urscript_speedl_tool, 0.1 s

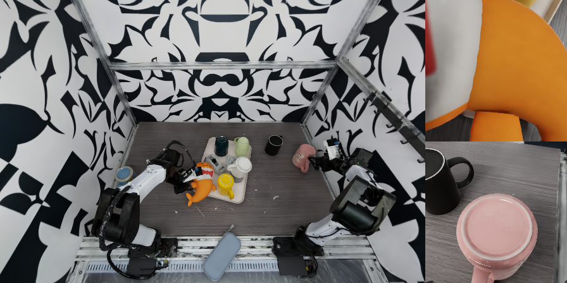R 530 740 499, -23 57 79, 96 -1 29, 90. L -102 811 371, 49 87 6, 26 -7 -96, 25. Camera 885, 1 78 63, 100 -1 0

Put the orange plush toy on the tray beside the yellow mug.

speedl(in_tool([0.000, 0.000, 0.000, 0.00, 0.00, 0.00]), a=5) # right
rq_move(8) # right
speedl(in_tool([-0.001, 0.004, 0.003, -0.03, -0.01, -0.01]), a=5) # left
rq_move(255) # left
